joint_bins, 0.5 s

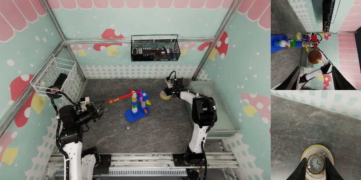R joints 4 117 79 -7 -13 -11, 534 -236 82, 67 25 -70, 35 -94 1, 34. L joints 17 38 43 -24 64 -70, 229 221 315, 67 -73 -12, 5 -12 99, 59. Camera -115 47 883, 63 -1 -78, -1 -100 0

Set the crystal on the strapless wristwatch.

128 128 127 128 128 128 86 128 128 128 128 128 128 164
